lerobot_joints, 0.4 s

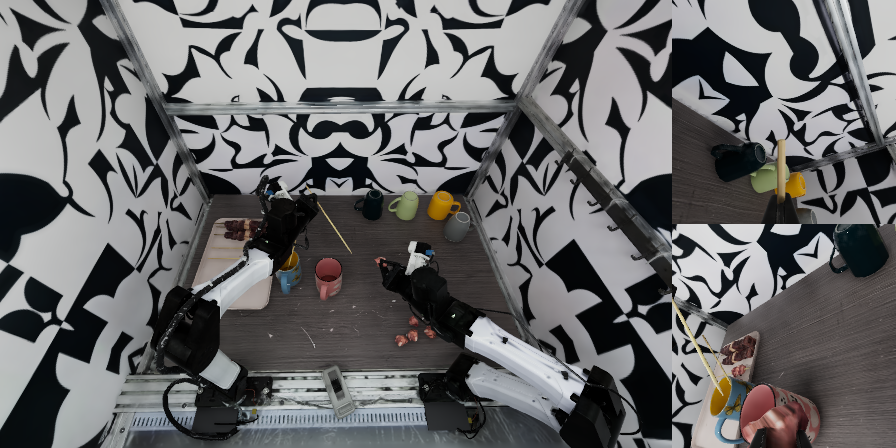R joints 42 53 33 -2 14 51, 273 -110 219, 83 43 -35, 10 -73 -68, 17. L joints -26 90 65 19 -4 -60, 462 89 293, 91 -39 -15, -8 -51 85, 3. Camera -128 41 909, 62 -2 -78, -2 -100 1
{"right_j1.pos": 42.2, "right_j2.pos": 52.7, "right_j3.pos": 33.4, "right_j4.pos": -2.0, "right_j5.pos": 13.8, "right_j6.pos": 51.4, "right_grip.pos": 18, "left_j1.pos": -25.7, "left_j2.pos": 90.5, "left_j3.pos": 64.7, "left_j4.pos": 18.6, "left_j5.pos": -3.7, "left_j6.pos": -60.1, "left_grip.pos": 3}

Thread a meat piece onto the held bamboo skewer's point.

{"right_j1.pos": 51.4, "right_j2.pos": 54.8, "right_j3.pos": 26.3, "right_j4.pos": 28.4, "right_j5.pos": 28.3, "right_j6.pos": 57.3, "right_grip.pos": 15, "left_j1.pos": -25.8, "left_j2.pos": 87.4, "left_j3.pos": 65.7, "left_j4.pos": 9.8, "left_j5.pos": -6.6, "left_j6.pos": -80.3, "left_grip.pos": 0}
